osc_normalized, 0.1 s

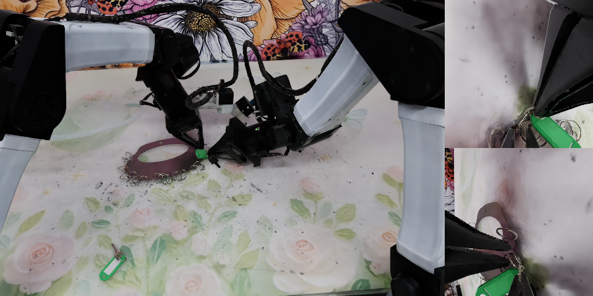R 349 -40 16, 27 80 -54, 9 -58 -81, 2. L 372 -6 24, -16 -36 -92, -97 -12 22, 11. Camera -137 -39 512, 71 -3 -71, -6 -100 -2

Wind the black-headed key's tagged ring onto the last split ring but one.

[0.000, 0.000, 0.000, 0.000, 0.000, 0.000, 1.00, 0.003, -0.002, -0.002, -0.024, -0.004, 0.008, 0.78]
